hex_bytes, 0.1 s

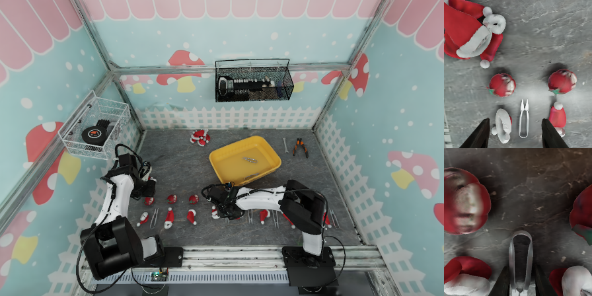R 22 868 308, -6 98 19, 100 6 1, 24. L -334 762 357, -1 98 20, 100 1 1, 50. Camera 884, 0 78 63, 100 0 0

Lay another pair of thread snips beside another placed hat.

81B8037868027FB7EAAFA800800800800800800768
